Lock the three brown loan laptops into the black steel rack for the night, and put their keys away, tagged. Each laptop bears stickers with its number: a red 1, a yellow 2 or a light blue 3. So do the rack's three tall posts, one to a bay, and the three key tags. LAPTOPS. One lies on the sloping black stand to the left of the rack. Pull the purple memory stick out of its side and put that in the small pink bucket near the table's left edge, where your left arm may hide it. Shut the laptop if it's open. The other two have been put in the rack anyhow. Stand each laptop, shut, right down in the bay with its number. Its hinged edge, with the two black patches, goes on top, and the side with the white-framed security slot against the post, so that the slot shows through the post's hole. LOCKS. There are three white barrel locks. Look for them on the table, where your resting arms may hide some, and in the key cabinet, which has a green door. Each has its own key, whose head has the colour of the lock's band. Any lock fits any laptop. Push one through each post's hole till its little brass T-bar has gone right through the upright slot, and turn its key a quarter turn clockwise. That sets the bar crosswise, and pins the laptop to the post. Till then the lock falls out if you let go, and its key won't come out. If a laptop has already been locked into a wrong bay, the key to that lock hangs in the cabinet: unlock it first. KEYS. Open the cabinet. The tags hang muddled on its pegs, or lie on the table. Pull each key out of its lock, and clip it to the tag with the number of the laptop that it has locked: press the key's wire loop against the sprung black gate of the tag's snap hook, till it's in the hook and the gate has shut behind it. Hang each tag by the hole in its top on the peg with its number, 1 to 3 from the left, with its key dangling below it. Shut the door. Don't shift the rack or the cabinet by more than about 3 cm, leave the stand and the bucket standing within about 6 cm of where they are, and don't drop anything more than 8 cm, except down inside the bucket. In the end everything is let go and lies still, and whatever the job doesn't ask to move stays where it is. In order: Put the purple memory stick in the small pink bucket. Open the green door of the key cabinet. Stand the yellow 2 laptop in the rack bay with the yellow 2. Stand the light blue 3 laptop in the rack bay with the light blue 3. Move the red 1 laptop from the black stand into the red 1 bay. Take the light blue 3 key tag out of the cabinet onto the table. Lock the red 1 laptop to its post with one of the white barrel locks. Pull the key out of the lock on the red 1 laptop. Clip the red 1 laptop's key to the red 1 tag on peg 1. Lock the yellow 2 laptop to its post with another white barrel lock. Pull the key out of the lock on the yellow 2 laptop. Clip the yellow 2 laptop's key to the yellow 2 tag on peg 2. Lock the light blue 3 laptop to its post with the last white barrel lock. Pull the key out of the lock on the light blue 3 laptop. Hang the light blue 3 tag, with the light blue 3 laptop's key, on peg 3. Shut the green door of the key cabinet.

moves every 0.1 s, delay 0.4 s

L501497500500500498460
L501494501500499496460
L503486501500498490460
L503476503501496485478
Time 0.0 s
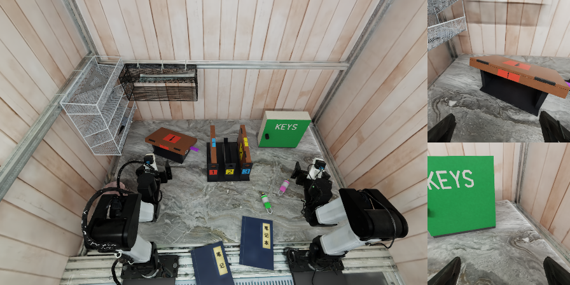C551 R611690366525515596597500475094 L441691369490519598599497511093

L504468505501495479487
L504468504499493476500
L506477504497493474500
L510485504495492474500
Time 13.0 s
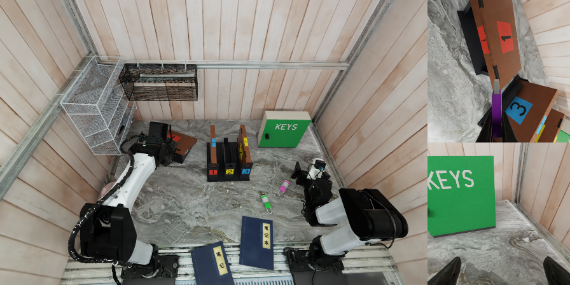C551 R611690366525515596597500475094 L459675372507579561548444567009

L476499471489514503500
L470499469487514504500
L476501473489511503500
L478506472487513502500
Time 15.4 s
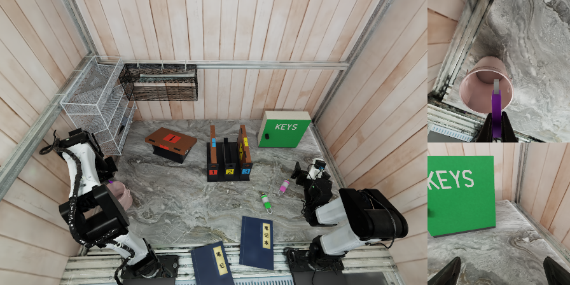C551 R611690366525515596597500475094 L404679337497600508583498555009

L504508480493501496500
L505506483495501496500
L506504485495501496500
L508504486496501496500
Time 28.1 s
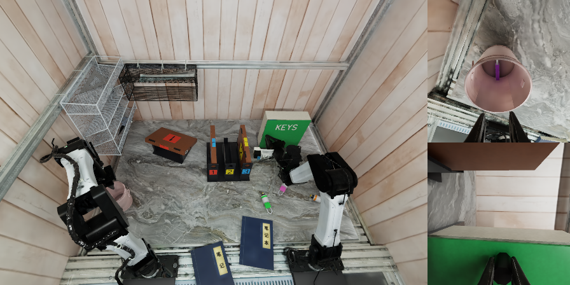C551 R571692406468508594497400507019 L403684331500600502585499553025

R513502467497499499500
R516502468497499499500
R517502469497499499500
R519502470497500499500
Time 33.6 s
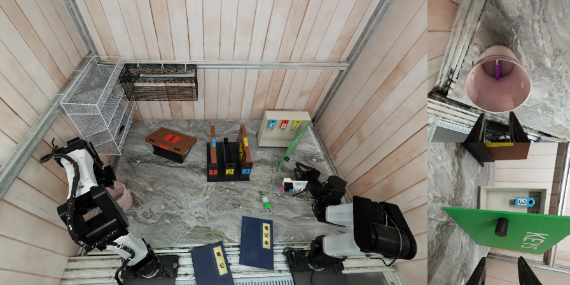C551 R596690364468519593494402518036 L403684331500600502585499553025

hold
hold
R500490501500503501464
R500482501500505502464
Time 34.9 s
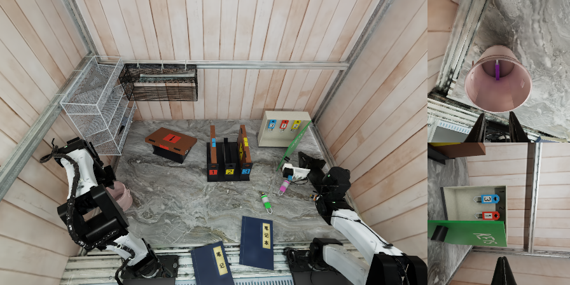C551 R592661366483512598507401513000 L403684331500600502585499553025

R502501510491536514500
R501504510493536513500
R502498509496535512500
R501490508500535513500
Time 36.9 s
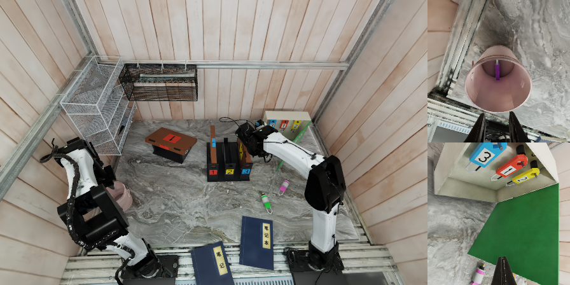C551 R576678382568557546569429486000 L403684331500600502585499553025

R528483477504500499500
R528480479504500499500
R529483481502500498500
R527488483500500497500
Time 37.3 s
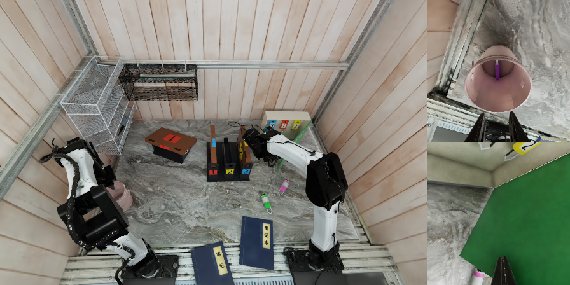C551 R586687377571559538568429482000 L403684331500600502585499553025

R519489487500499496500
R516489489500499496500
R516490490500499496500
R517489490500500496500
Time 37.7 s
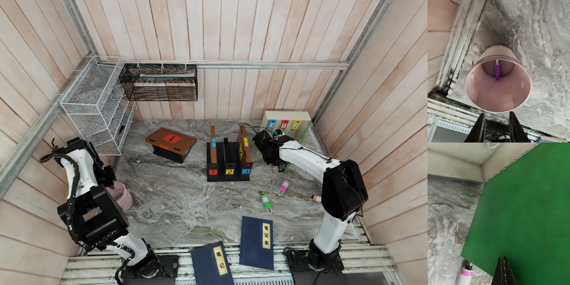C551 R593684372570559540570431480000 L403684331500600502585499553025

R517489490499500496500
R515489490499500496500
R514490490499500496500
R515490489500500496500
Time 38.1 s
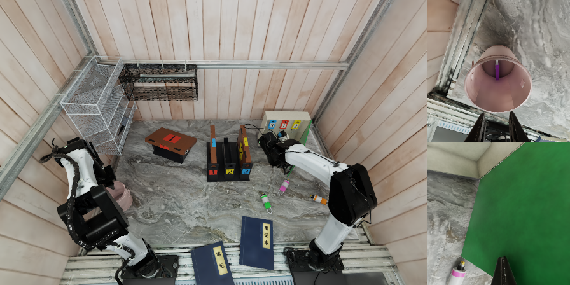C551 R597684371570559541570431480000 L403684331500600502585499553025

R513490490500500497500
R511490491500500497500
R508489493499500497500
R507490493499500496500
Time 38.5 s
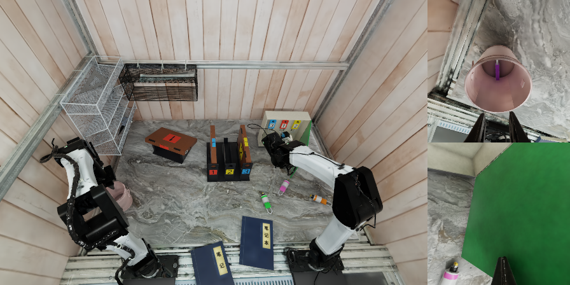C551 R600684370570559541570431480000 L403684331500600502585499553025

R506490493499501496500
R506490493500501496500
R506491493500501496500
R506492494500501497500
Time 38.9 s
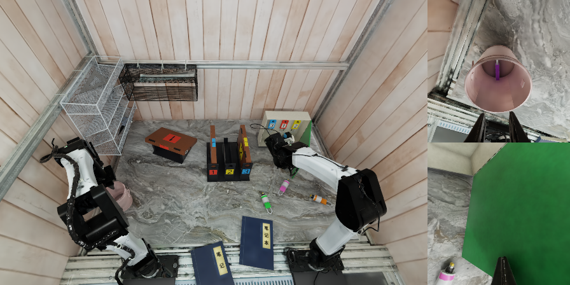C551 R601684369569559541570431481000 L403684331500600502585499553025

R505495495499501496500
R504498497499501496500
R503500498499501497500
hold
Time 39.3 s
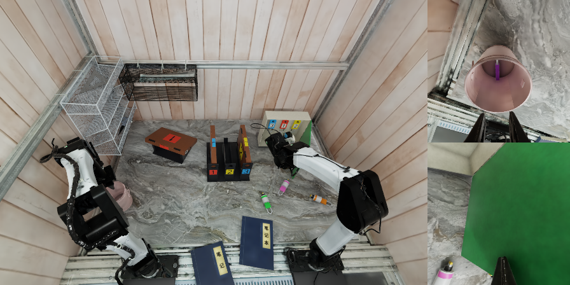C551 R601682368569559541570431480000 L403684331500600502585499553025

hold
hold
R500502501
R499502501
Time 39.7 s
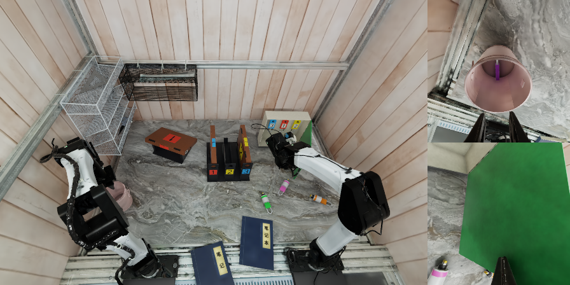C551 R602681367571557540568429481000 L403684331500600502585499553025

R499502501
R499502501
R499502501
R499502501
R499502501
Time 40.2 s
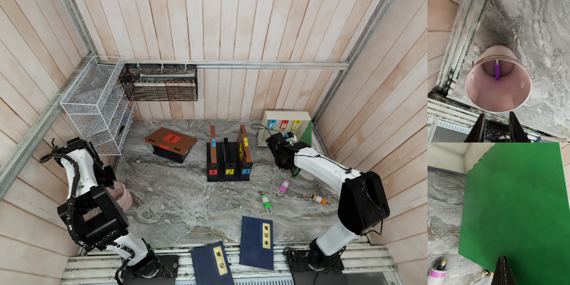C551 R602681367572557540567429480000 L403684331500600502585499553025

R499502501
hold
hold
R510499498
R521499494
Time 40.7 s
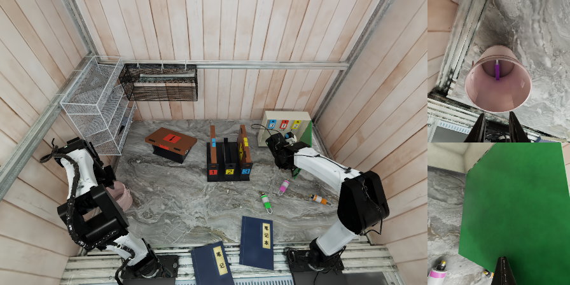C551 R602681367572557540567429480000 L403684331500600502585499553025

R527499493
R527494494
R522491499503497502500
R519492502503496503500
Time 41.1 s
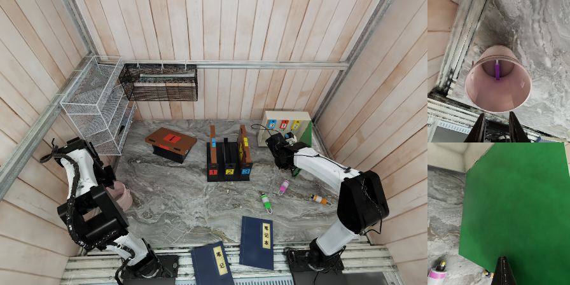C551 R605683367573557539566428481000 L403684331500600502585499553025

R518494503503496503500
R516494505503496503500
R514495506503495503500
R512495507503495503500
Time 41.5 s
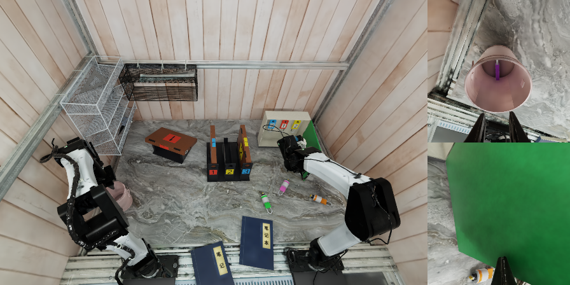C551 R615682364575555537565427479000 L403684331500600502585499553025

R511495507503495504500
R510494508503495504500
R505494507503495504500
R501494506504496503500
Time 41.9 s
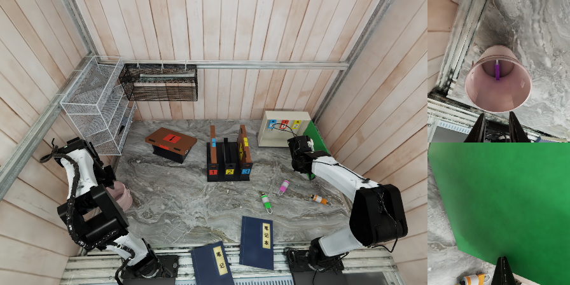C551 R622682363575555536564426479000 L403684331500600502585499553025

R487494505505495504500
R476495505506495505500
R467496508511494508500
R462497511515493510500
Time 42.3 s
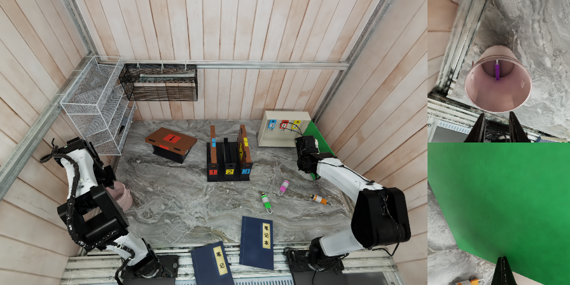C551 R625683364575556536565426481000 L403684331500600502585499553025

R466499516520492513500
R468499522525491516500
R469497527527490518500
R467493532529489518500
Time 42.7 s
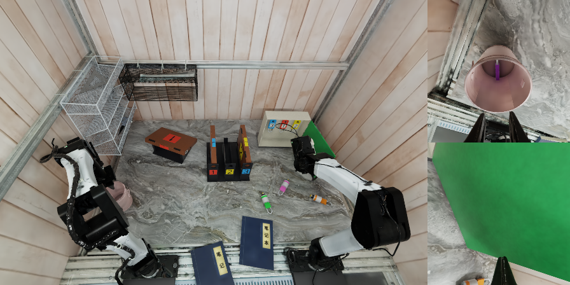C551 R618683365572556542567428481000 L403684331500600502585499553025

R465491535531487519500
R463489536532486519500
R462487536533486520500
R460483538534485520500
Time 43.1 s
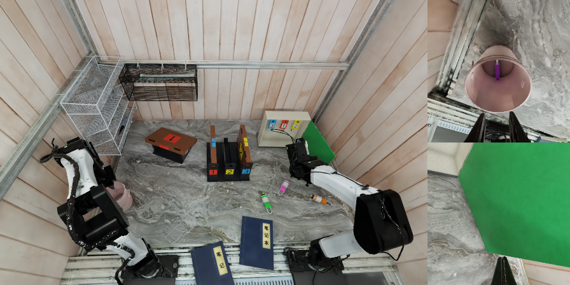C551 R612687367563555554575439475000 L403684331500600502585499553025

R459483539534485520500
R459486538533484519500
R460485536532484519500
R462480533532485518500
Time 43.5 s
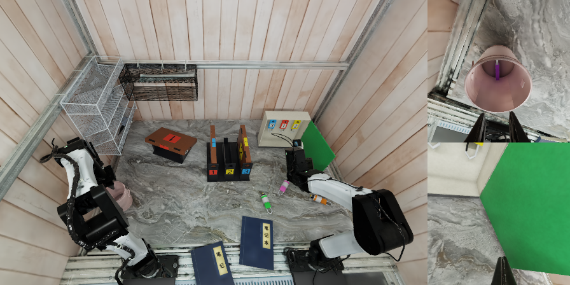C551 R605690373551549571584456470000 L403684331500600502585499553025

R468474528528487515500
R471471524526488514500
R473471521524489512500
R475476518521490511500
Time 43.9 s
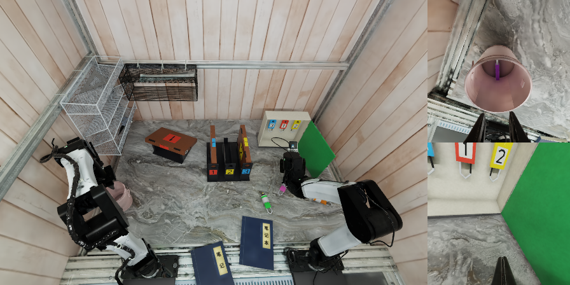C551 R598695380538540583592473471000 L403684331500600502585499553025

R476479515519490510500
R478479513518490509500
R478478513518490509500
R478479512517490508500
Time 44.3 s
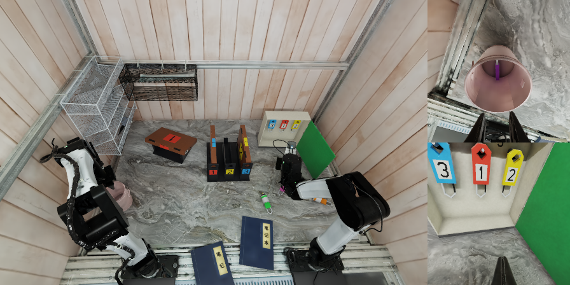C551 R593694385531529590595485472000 L403684331500600502585499553025

R479479510516491507500
R482478508514491506500
R485477507512492505500
R486478506510493504500
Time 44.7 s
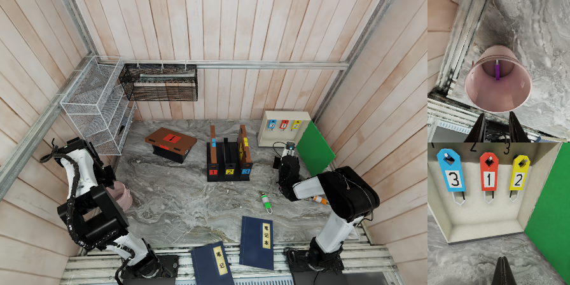C551 R590694387527523593596492474000 L403684331500600502585499553025

R487480505509493504500
R488481505508493504500
R489483504508494503500
R492485503506496502500
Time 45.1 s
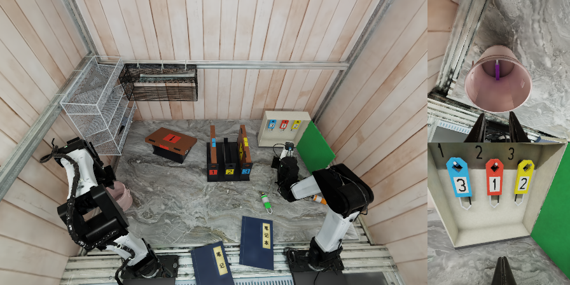C551 R589694388525520595597495475000 L403684331500600502585499553025

R495488502505498501500
R498493501
R500495500
R501498500
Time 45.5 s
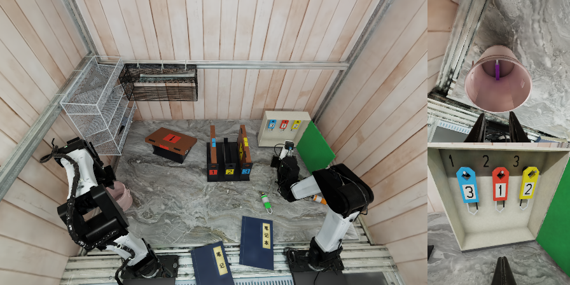C551 R587691389520516597598499480000 L403684331500600502585499553025

hold
hold
hold
R496496499498499500540 L503498500501501501531
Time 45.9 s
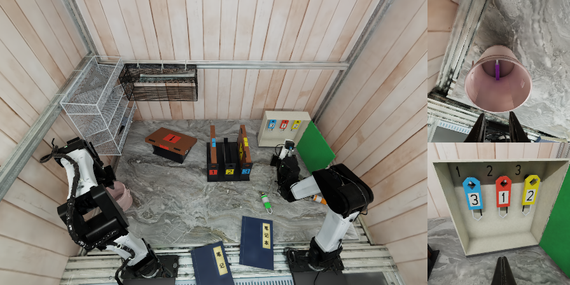C551 R586689389519513597598500481000 L403684331500600502585499553025

R491491499496498501540 L506496500503502501531
R480482498492496502538 L513492500508505502517
R472476498488495503513 L519486500513507504500
R476482499489496503506 L517483502514507504500
R476490497485497502500 L517482505515508504500
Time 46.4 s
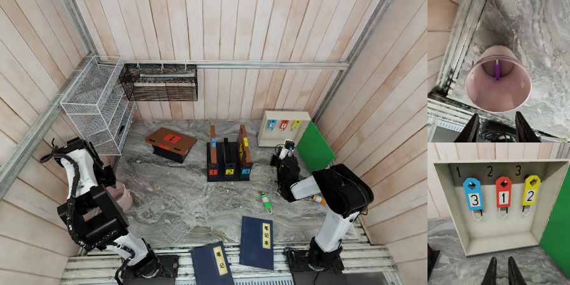C551 R585688389518514597598500481039 L403685331500600501585499553056

R475501493480497501500 L516485506515509504500
R468498492478496501500 L519487505515510504500
R479496492483498501500 L515488506513508503500
R480499490483499500500 L515485508514508504500
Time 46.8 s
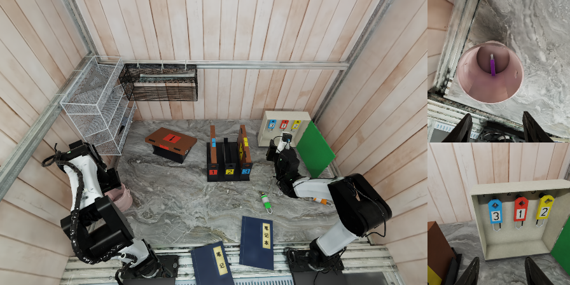C551 R576676389511517598599504488052 L408681329497599511587497549056

R478505486480499499500 L517485508516509504500
R469502484479498499500 L521484507517510504500
R466500479479498499500 L523480507520511505500
R470507474478499498500 L523479508521512505500
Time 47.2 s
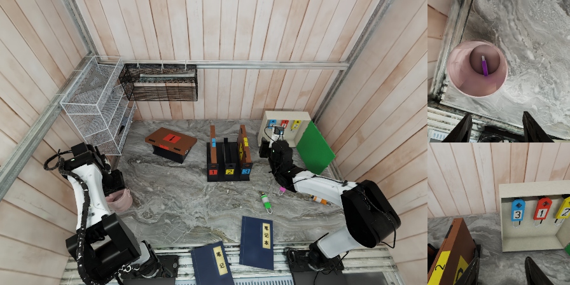C551 R566672388504530595600504495052 L413678328495598521590495543056

R477515472478500496500 L522481509520512505500
R482525468477501494500 L525478509521513505500
R485531465477501493500 L528475510524514506500
R491532469479502493500 L532472510526515507500
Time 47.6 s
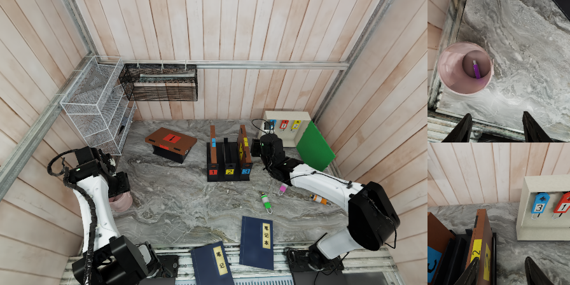C551 R551668383495544590600506502052 L420675327494593535594493534056

R497529474483502493500 L533470509528515507500
R504520484488503494500 L522476511522511505500
R506514491492504495500 L518477512520510504500
R506509496494503496500 L517477512519509504500
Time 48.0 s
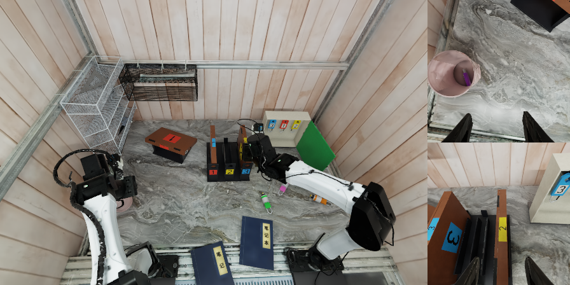C551 R542671374492559580600505506052 L429670326495585552597493521056

R505507498496503497500 L517479512518509503500
R505507499496503497500 L517478510518508503500
R505507499497503497500 L513477510518506503500
R504506499497502497500 L512478511517505503500
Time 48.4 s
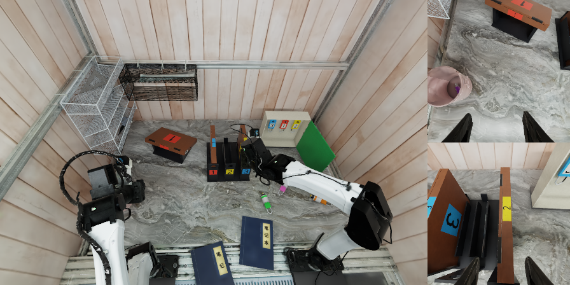C551 R542675370494565576600503505052 L436666326498576565599495509056

R504504499498502497500 L510480511515504502500
R503501500 L507480510514503502500
R502499501 L504481510513502502500
R502499501 L504481509513502502500
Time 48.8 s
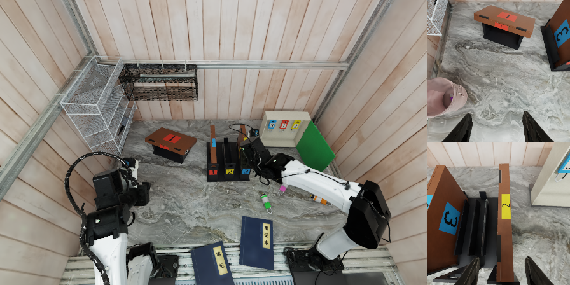C551 R542676370496567574600502504052 L442663326502568573600497501056

L505481509513502502500
L504481509512502502500
L502482509511501502500
L500483509510500502500
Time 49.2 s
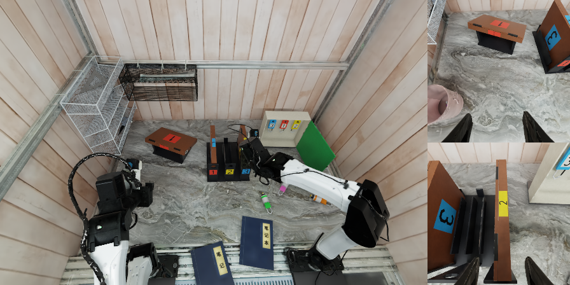C551 R543677370498568573600500503052 L445662327504564577600497497056

L499484509509500502500
L499484508509500502500
L499484508509500501500
L499486508508500501500
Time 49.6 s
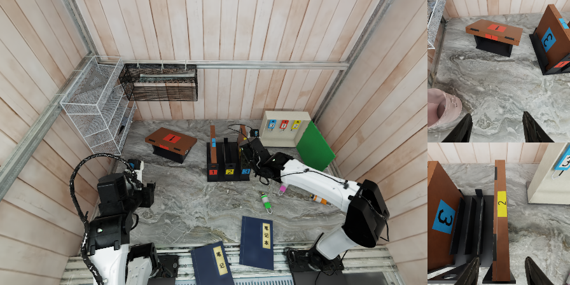C551 R543676370498568573600500502052 L446661327505562578600498495056

L500489506506500501500
L500493504504500501500
L500497502
hold
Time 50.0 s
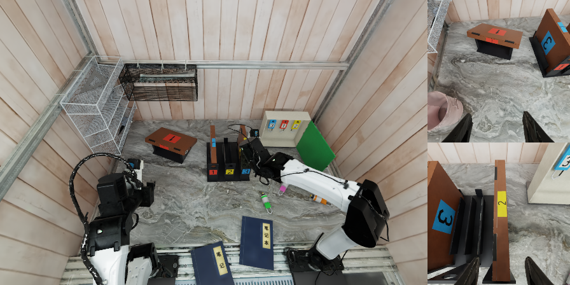C551 R543677370498568573600500502052 L446659328505558581600499495056

hold
hold
hold
R499502503
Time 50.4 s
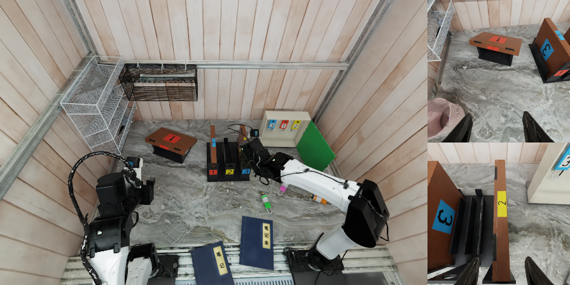C551 R543677370498568573600500502052 L446657329504555583600500495056

R499505505
R499512512500499499500
R499515517
R499514516
R498512515
R496509513
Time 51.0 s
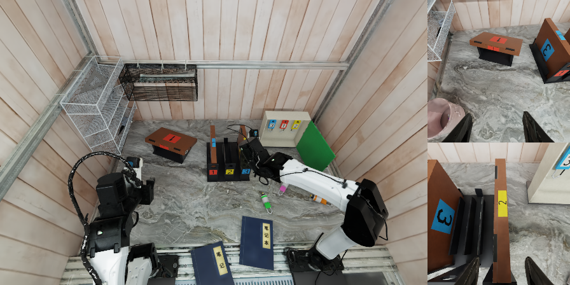C551 R542678371499568573600499503052 L446657329504555583600500495056

R495509511500497501500
R496509510
R496507508
R496505508500498502500
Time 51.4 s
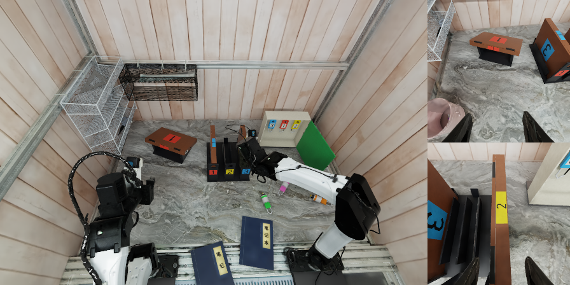C551 R543683375501568573600497502052 L446657329504555583600500495056

R496504509500498502500
R496504507500498502500
R496503506500498502500
R496503505500498502500
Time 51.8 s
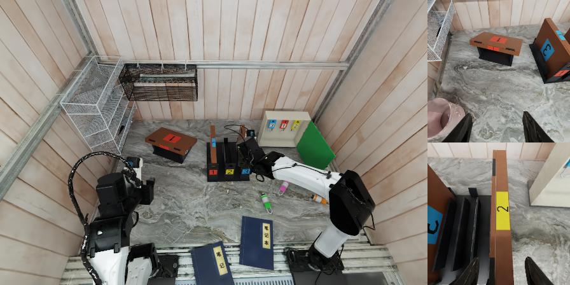C551 R543686377501569573600496502052 L446657329504555583600500495056

R496502504500498502500
R497501503500498502500
R497500502500498502500
R497500502500498502500
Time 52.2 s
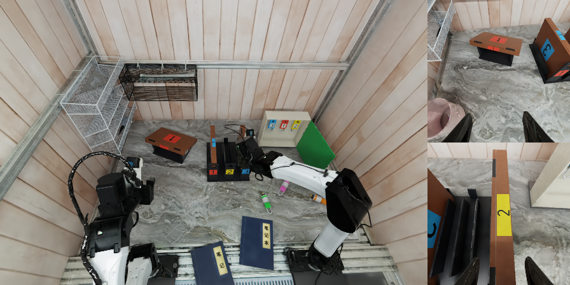C551 R543687379502568573600496502052 L446657329504555583600500495056

R498500501
hold
hold
hold
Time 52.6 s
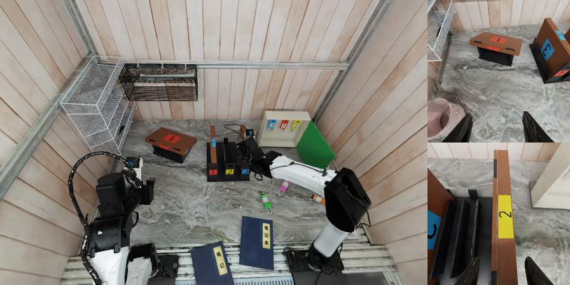C551 R542687380501568573600496502052 L446657329504555583600500495056

R501501499499500500460
R501501499499500500460
R501501499500500500467
R501501499500500500478
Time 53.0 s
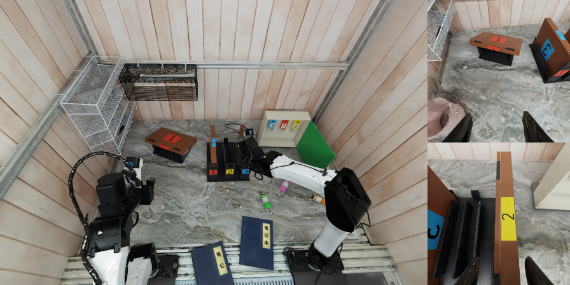C551 R541687380499568573600498504052 L446657329504555583600500495056

R501501499500500500478
R501501499500500500478
hold
hold
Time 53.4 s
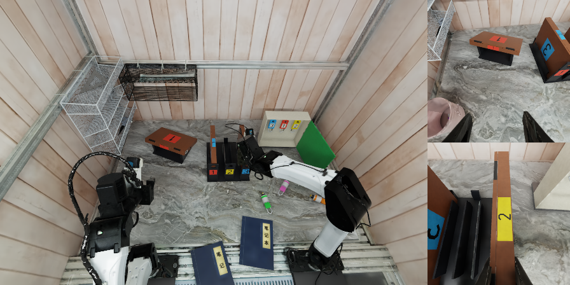C551 R542687380499568573600498504022 L446657329504555583600500495056

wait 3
R501497499
R500494500
R500486500
R500478500501500500490
R500468500
R500457501
R500449503
R501444505
R501447505504500500490
R501451505504500500490
